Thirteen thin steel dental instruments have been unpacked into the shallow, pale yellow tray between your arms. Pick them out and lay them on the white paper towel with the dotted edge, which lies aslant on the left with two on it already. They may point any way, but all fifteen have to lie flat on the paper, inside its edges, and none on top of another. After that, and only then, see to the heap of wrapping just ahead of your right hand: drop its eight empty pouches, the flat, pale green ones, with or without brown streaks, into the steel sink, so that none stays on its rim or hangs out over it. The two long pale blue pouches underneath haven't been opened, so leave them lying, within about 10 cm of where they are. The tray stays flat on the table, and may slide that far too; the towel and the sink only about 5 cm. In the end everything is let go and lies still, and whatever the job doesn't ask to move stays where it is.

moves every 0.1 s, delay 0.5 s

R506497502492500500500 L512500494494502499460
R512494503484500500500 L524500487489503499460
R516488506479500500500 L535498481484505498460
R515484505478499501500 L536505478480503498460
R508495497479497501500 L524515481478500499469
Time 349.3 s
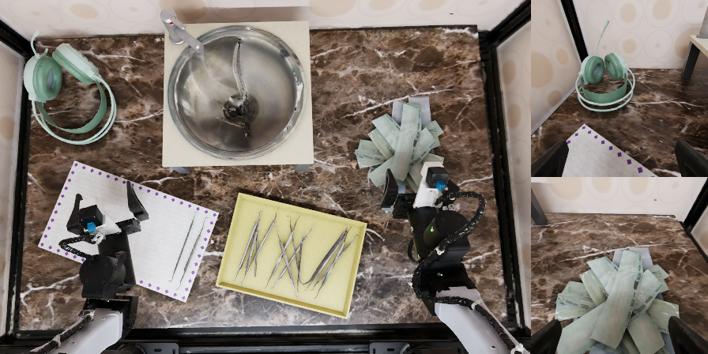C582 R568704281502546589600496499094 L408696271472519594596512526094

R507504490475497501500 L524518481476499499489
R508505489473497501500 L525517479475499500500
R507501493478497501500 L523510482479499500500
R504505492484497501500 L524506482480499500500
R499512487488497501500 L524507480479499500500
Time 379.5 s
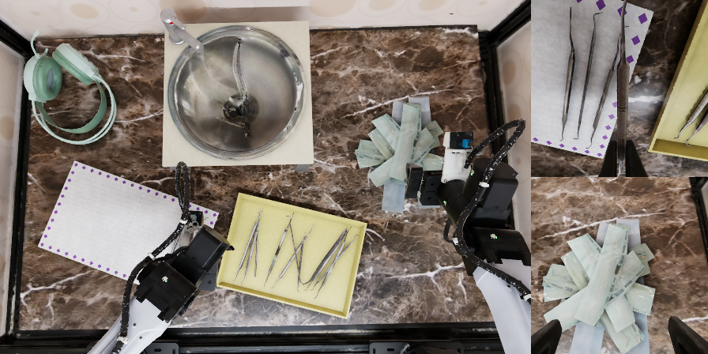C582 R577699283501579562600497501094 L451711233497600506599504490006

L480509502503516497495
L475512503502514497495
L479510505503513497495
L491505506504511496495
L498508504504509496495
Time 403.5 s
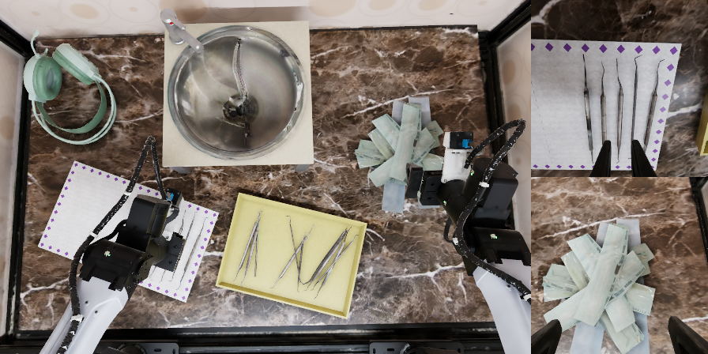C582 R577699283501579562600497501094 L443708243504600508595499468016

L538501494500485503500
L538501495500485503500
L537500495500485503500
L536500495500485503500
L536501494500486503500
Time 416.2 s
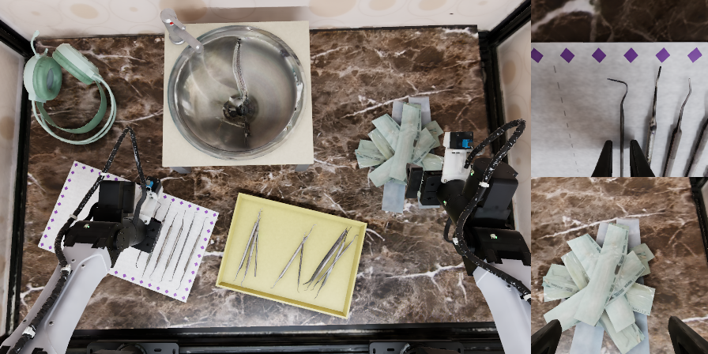C582 R577699283501579562600497501094 L423723252502600506593500464013

L514459495501498500500
L528452487502497500500
L539464482501495500500
L543479481499494500500
L539493483498491501500
L538496488499490501500
L538496494500490501500
L537496498501490501500
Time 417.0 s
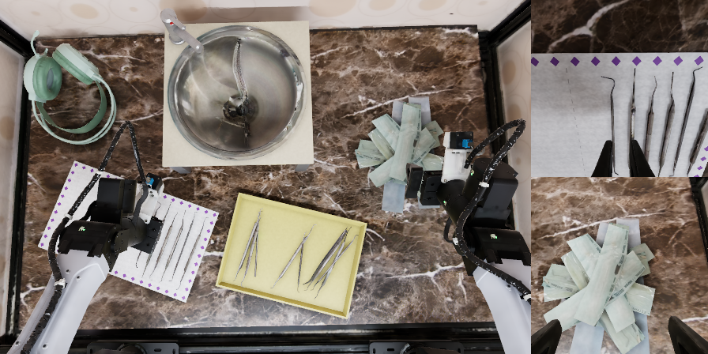C582 R577699283501579562600497501094 L431710251503600509593500462013

L537498497501490502500
L537499494501490502500
L537499493501490502500
L537499493501490502500
L538499493501490502500
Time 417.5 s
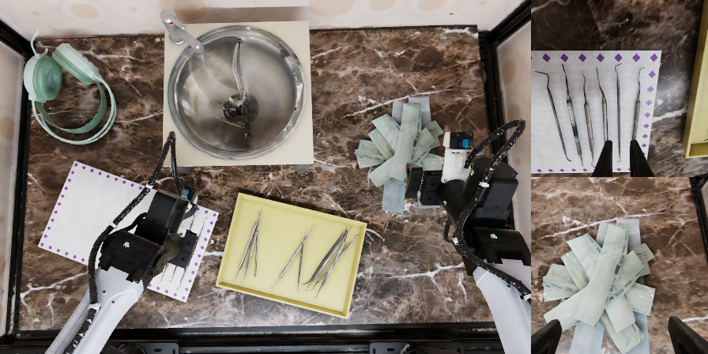C582 R577699283501579562600497501094 L449709245504600506594498465013

L537499493501490502500
L537498492502490502500
L537498492502490503500
L536499492502491503500
L537499493502491503500
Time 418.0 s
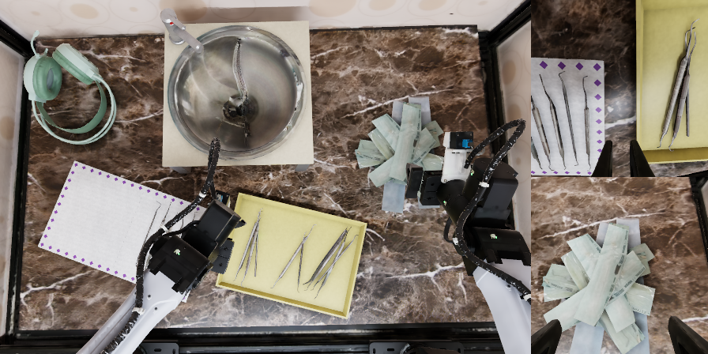C582 R577699283501579562600497501094 L466709242504600505595498469013

L536499492501491502500
L535499492501491502500
L534499492501491503500
L531500492501492503500
L526500493502492503500
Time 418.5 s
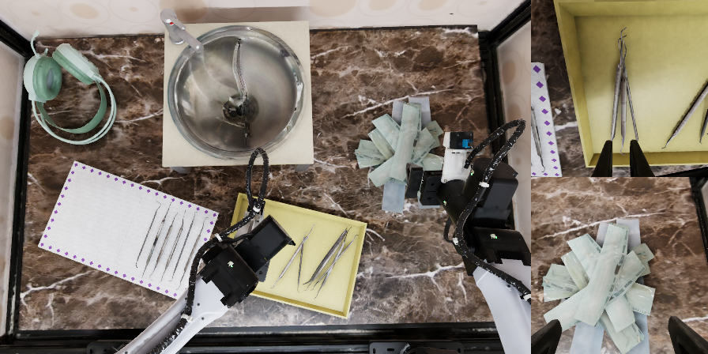C582 R577699283501579562600497501094 L484709238504600506596498474013

L519500493502493503500
L510499496502494504500
L508499497502495504500
L506500498502495504500
L506500498502496503500
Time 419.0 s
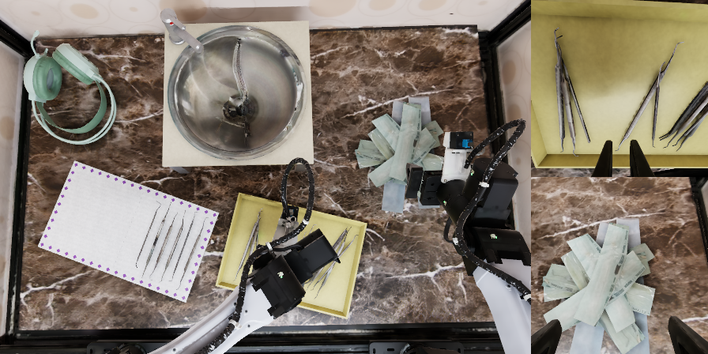C582 R577699283501579562600497501094 L501709234504600506598497479013

L506501497501497503500
L505500498502497503500
L505500498502497503500
L505500498502497503500
L504500498502497503500
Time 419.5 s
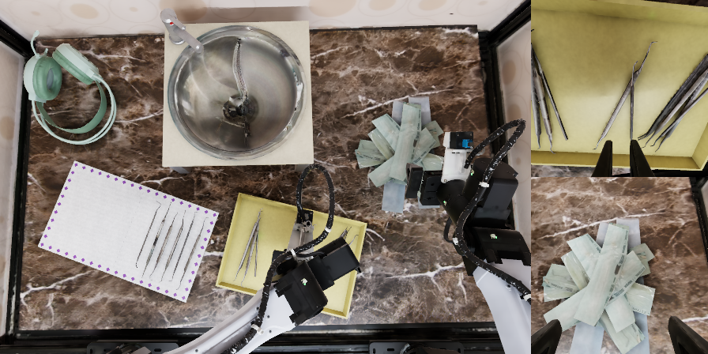C582 R577699283501579562600497501094 L507709232503600506598498482013

L501500499502498503500
L497500499502498503500
L496500500502498503500
L496500500502498503500
L496500500502498503500
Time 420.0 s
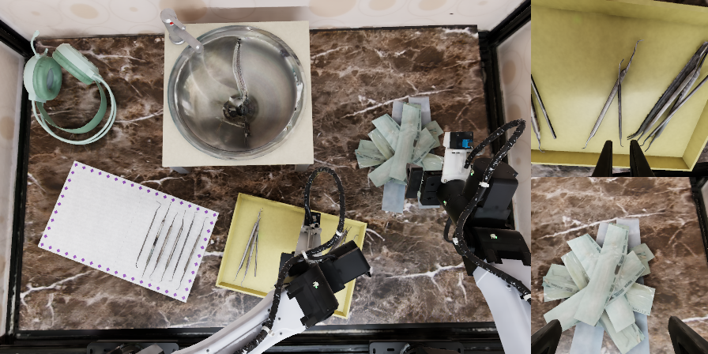C582 R577699283501579562600497501094 L511709232503600506599498484013

L497500500502498503500
L497500500
hold
hold
hold
hold
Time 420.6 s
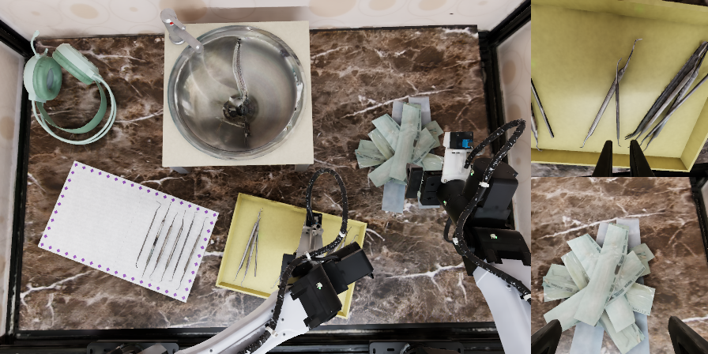C582 R577699283501579562600497501094 L511709231502600507599499485013

hold
hold
L501512500
L501521500
L500527500
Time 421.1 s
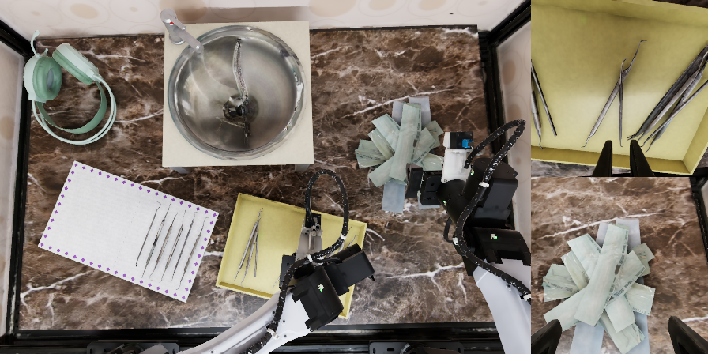C582 R577699283501579562600497501094 L510709231500600508599501486013

L499524499
L500520500
L502517501
L501517500
L500514500
L499512499
L500511499
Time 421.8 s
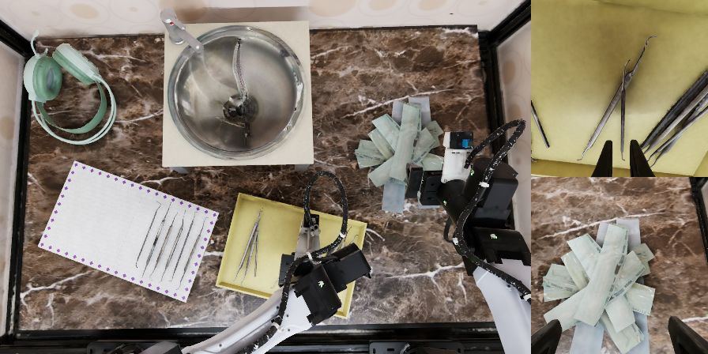C582 R577699283501579562600497501094 L510715231499600507599502486013

L499512499
L498513499
L498513498
L498513498
L498510498
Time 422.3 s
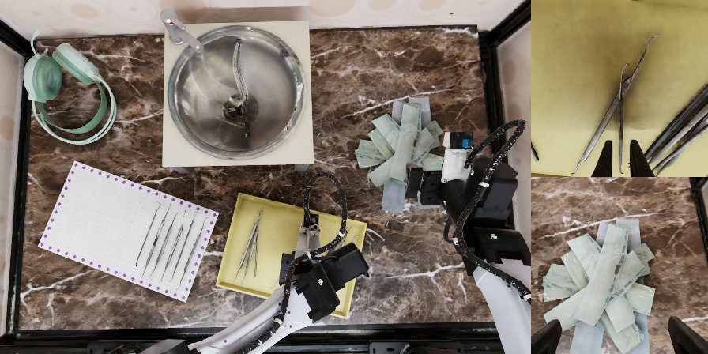C582 R577699283501579562600497501094 L510719232500600508599501486013

L498509498
L498506498
L498506498
L497506498
L497506498
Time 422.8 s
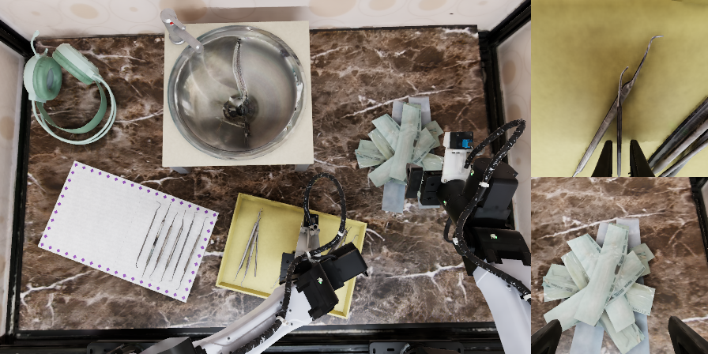C582 R577699283501579562600497501094 L510722232500600508599501486013

L498504498
L499502499
L499502499
L499502499
L499502499
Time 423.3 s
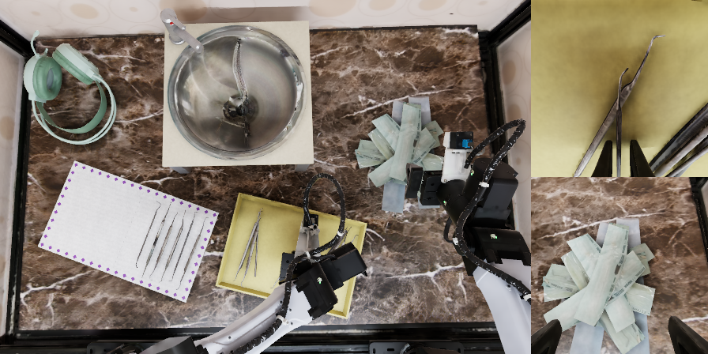C582 R577699283501579562600497501094 L510723231500600508599501486013

L499502499
L499502499
L499502499
L499502499
L499502499
L499502499
L499502499499501500487
L499502499499501500487
L497502500
L496502499
L496502499
L496502499
L496502499
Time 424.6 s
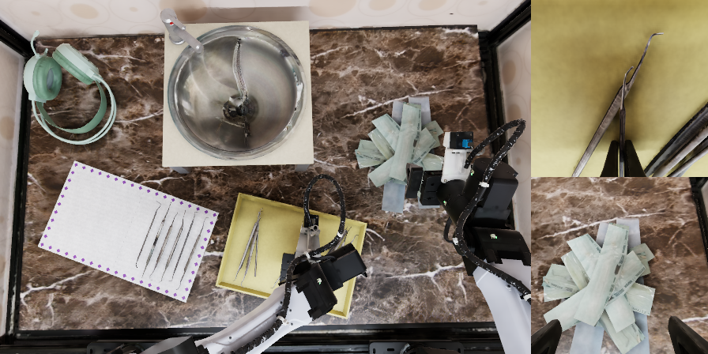C582 R577699283501579562600497501094 L511723231501600509599500485003

L496486499
L496470499
L487451501499501501497
L480432504500503499497
L471438508501504497497
L463449511502504496497
L455469510501504497497
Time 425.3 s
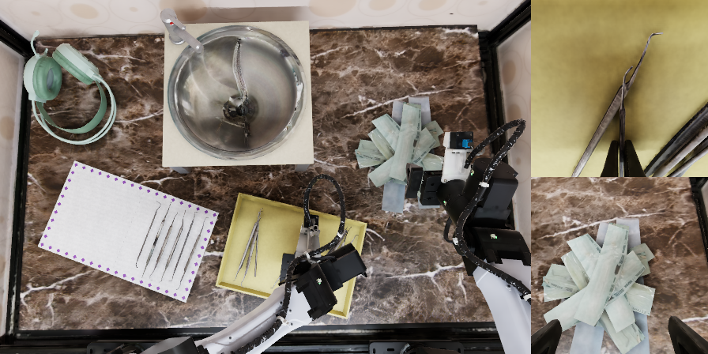C582 R577699283501579562600497501094 L510723231500600508599502485003

L464484505500504499497
L468487506500505498497
L471485509502505496497
L465484510502505495497
L474482511503504494497
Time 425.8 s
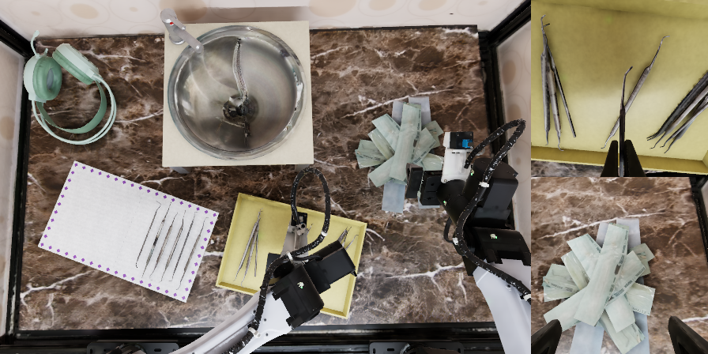C582 R577699283501579562600497501094 L498709233499600508599503484003

L475483512503505494497
L473485511503506494497
L466487510502506494497
L473486510502505495497
L475486511503505495497
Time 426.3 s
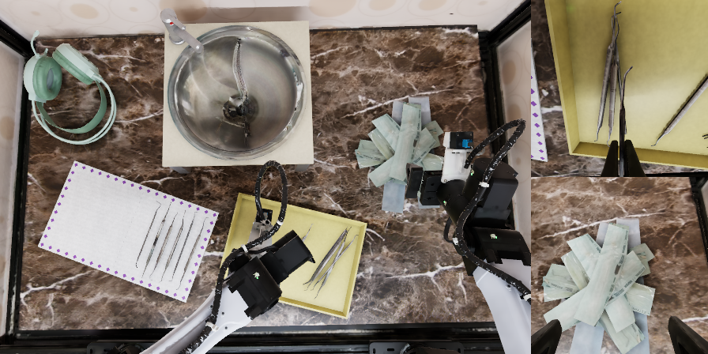C582 R577699283501579562600497501094 L481709234495600505598506482003

L473487510503506495497
L465488509502507495497
L472487510503505495497
L474487510503506495497
L472489510503507495497
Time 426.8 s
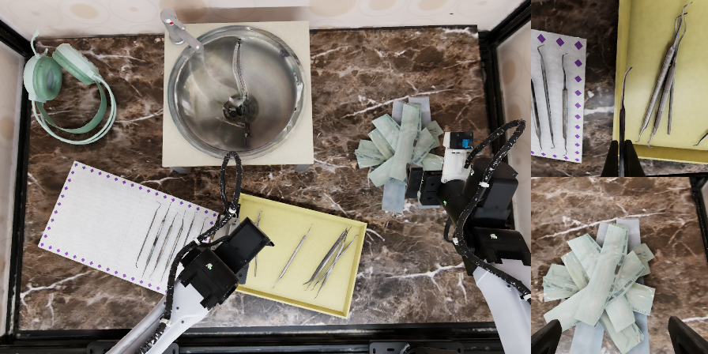C582 R577699283501579562600497501094 L468709237496600505598505479003

L465490510503507496497
L472489510503506496497
L474488510504507496497
L472489511504508496497
L464490511504508496497
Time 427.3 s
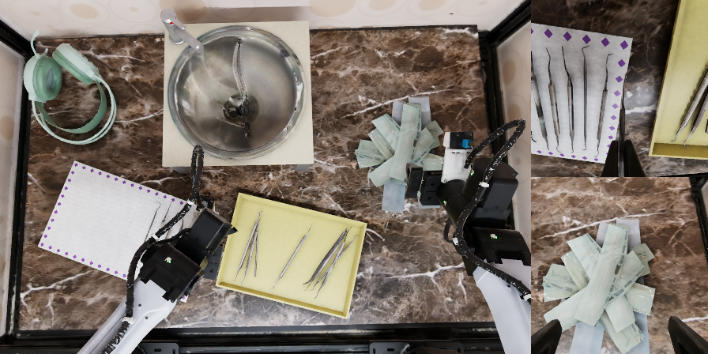C582 R577699283501579562600497501094 L454709239498600504597503476003

L472489511504507496497
L473489511504508496497
L471490511505508496497
L464490512505508497497
L471490511505507497497
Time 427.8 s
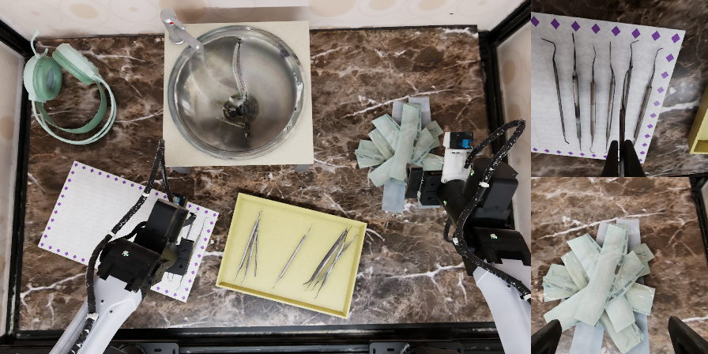C582 R577699283501579562600497501094 L438709241498600503597502475003

L477499511505508497498
L480507512505508497497
L480513512505508498497
L481513512504506498497
L490511513505506498497
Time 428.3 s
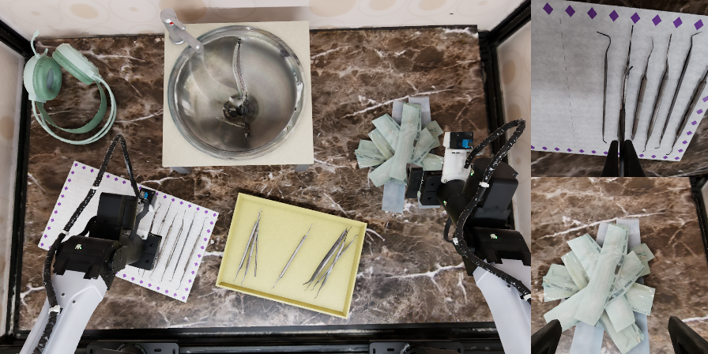C582 R577699283501579562600497501094 L423710243499600502596501473003

L496509514506505498497
L500508512506504498497
L501506512505502498497
L501504512505501498497
L500503512505501498497
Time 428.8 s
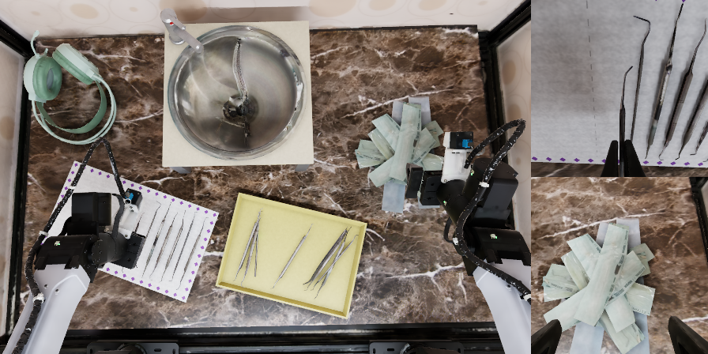C582 R577699283501579562600497501094 L415716244500600502595500467003

L500503511505501498498
L501503510505501498497
L501501510504501498498
L500498511504501498497
L500496511504501498497
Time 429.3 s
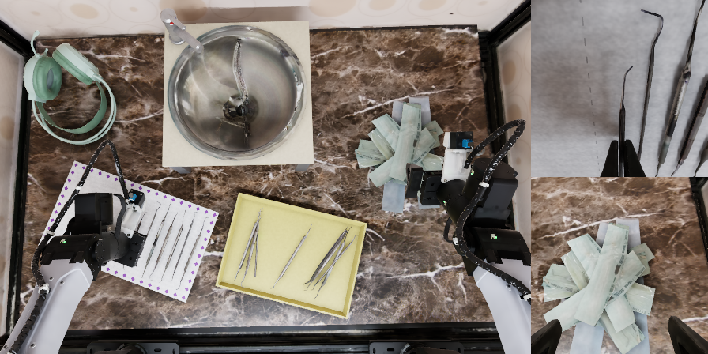C582 R577699283501579562600497501094 L415721244500600503594501465003

L500494510504501498497
L500494511504501498498
L500494510504501498498
L500494510504501498498
L500494510504500498497
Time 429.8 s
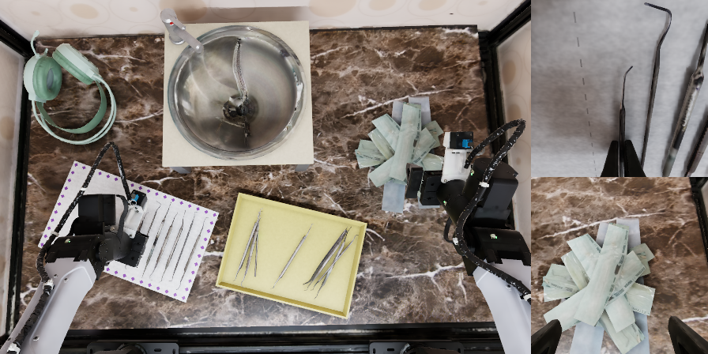C582 R577699283501579562600497501094 L415723244500600503594501465003

L501495510504500499497
L501495509504500499498
L500495507
L500496504
L500497501
hold
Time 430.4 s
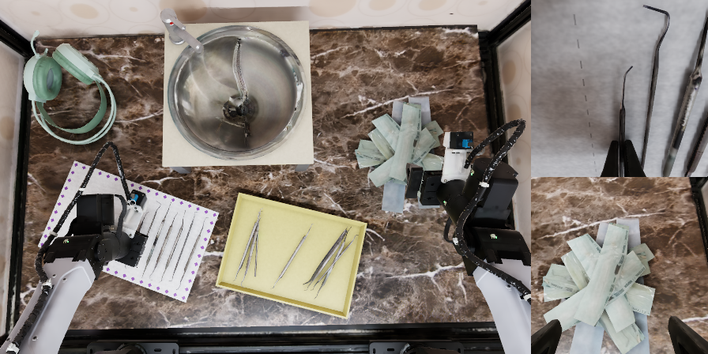C582 R577699283501579562600497501094 L415723245502600504593500464003

hold
hold
hold
hold
hold
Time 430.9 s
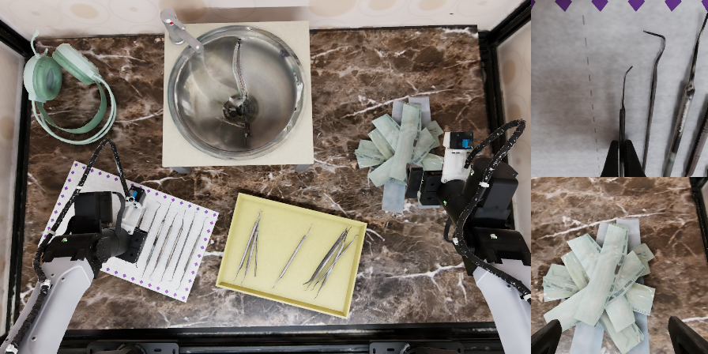C582 R577699283501579562600497501094 L415722247503600507593500464003

L500501498
L500501498
L500501498
L500501498
hold
hold
L500501499499500500514
L500501499499500500511
L500501499499500500508
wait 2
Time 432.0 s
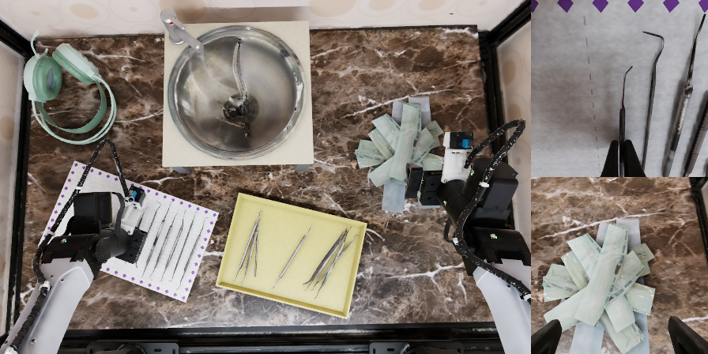C582 R577699283501579562600497501094 L415722247503600507593500464003

hold
hold
hold
L500487501
L500473501
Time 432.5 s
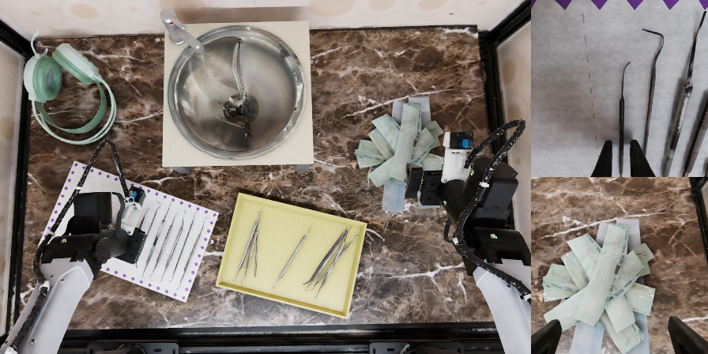C582 R577699283501579562600497501094 L415722246503600507593500464014

L514461500501502500500
L529454497502504500500
L541467491500504500500
L545483488498503500500
L542495487
L541498490498499501500
L541498494500498501500
L541498496501498501500
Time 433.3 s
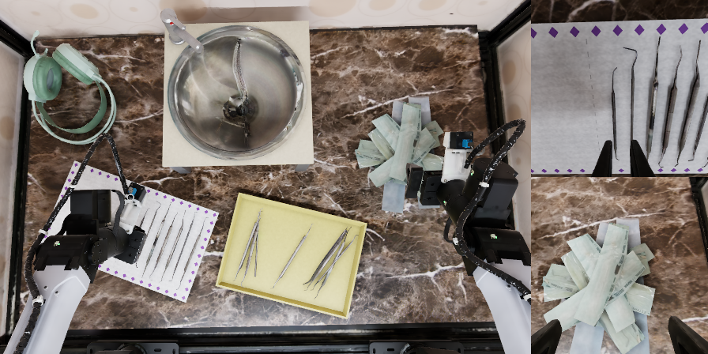C582 R577699283501579562600497501094 L423710247503600509591501459014

L541498498501498501500
L541499498501498501500
L541499499501498501500
L541499499501498501500
L542499499502498501500
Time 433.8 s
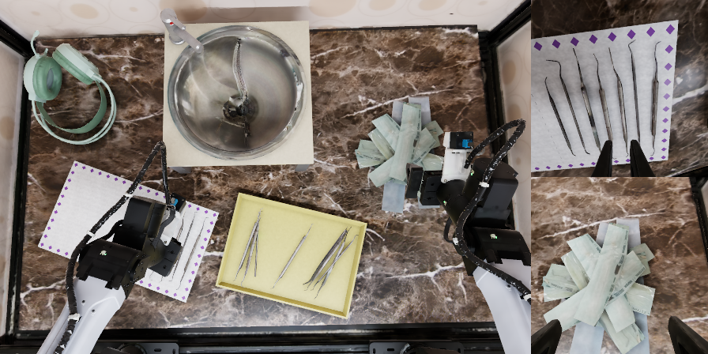C582 R577699283501579562600497501094 L441709242504600505588499453014

L541500498502499501500
L542500498
L542500499502499501500
L542500499
L542500497501499501500
